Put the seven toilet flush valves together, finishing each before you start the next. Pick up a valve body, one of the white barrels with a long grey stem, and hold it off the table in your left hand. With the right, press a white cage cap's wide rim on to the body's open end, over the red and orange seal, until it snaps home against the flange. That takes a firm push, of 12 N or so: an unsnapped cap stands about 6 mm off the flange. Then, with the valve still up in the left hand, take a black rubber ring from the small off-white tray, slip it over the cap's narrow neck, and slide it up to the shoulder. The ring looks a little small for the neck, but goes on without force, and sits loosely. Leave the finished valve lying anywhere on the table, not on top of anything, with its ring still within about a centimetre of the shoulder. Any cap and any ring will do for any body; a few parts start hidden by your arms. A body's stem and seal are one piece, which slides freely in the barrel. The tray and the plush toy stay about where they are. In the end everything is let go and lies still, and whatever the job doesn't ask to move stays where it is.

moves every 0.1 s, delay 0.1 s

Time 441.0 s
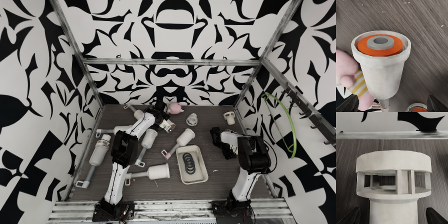C549 R621720355574567501502500400080 L501706399521589540436544437082

L503495507505501500500
L503494507505501500500
L503494507505501500500
L503494507505501499500
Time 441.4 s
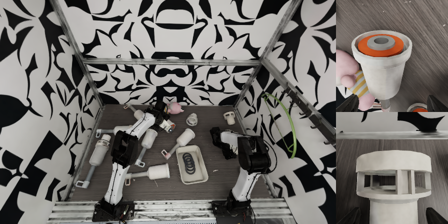C549 R621720355574567501502500400080 L501706399521589541435544438082

L502495506504501499500
L502496504503501500500
L501495502
L501496501
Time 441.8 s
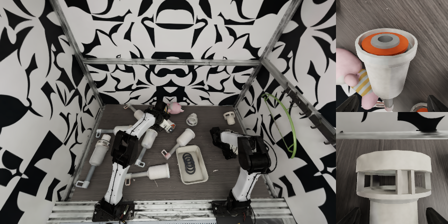C549 R621720355574567501502500400080 L501706401522588543435546439082

L500496500
L500497500
L500497500
L500497500
L500497500
L500497500
L500497500
L500497500
L500497500
L500497500
L500498500
L504507507501500500506
L509515514502500501506
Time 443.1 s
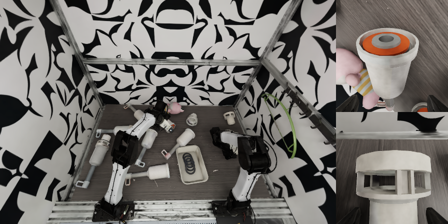C549 R621720355574567501502499400080 L501706401522587544435546440083

L509516515
L509528515
L507537512
L506537512
